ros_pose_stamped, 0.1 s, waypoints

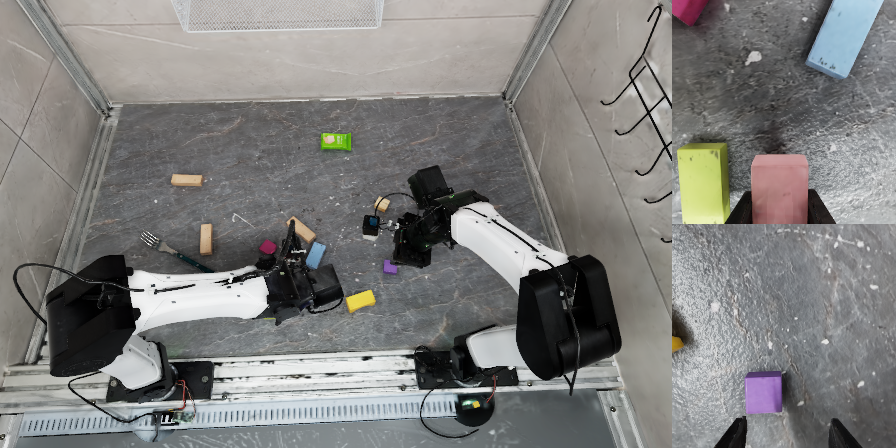R 241 -185 64, 10 33 -94, 98 -20 3, 48. L 150 38 45, 33 0 -95, 0 -100 0, 29. Camera -108 -29 862, 47 -3 -88, -4 -100 1
right_pose: {position: {x: 0.2410, y: -0.1854, z: 0.0636}, orientation: {x: -0.762, y: -0.623, z: -0.148, w: 0.098}}
right_gripper: {position: 0.0483}
left_pose: {position: {x: 0.1499, y: 0.0380, z: 0.0447}, orientation: {x: -0.986, y: 0.000, z: -0.166, w: 0.002}}
left_gripper: {position: 0.0287}

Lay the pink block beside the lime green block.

right_pose: {position: {x: 0.2277, y: -0.1867, z: 0.0576}, orientation: {x: -0.761, y: -0.628, z: -0.123, w: 0.109}}
right_gripper: {position: 0.0480}
left_pose: {position: {x: 0.1497, y: 0.0405, z: 0.0465}, orientation: {x: -0.986, y: -0.005, z: -0.168, w: 0.007}}
left_gripper: {position: 0.0182}
